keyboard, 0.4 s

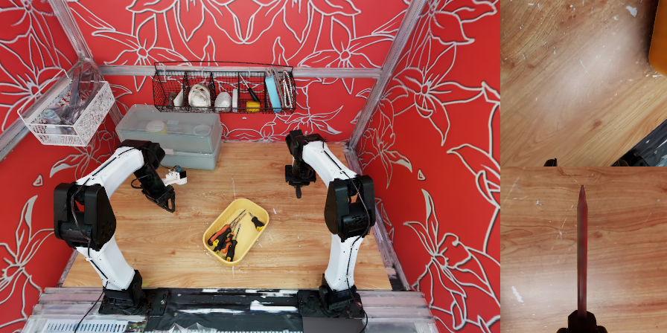R 193 723 539, 9 99 12, 100 -8 -6, 15. L -277 715 432, 27 94 -22, 76 -34 -56, 35. Camera 850, 1 75 66, 100 -1 0

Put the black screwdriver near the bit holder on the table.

R> d42 f16 w30 j1 x15
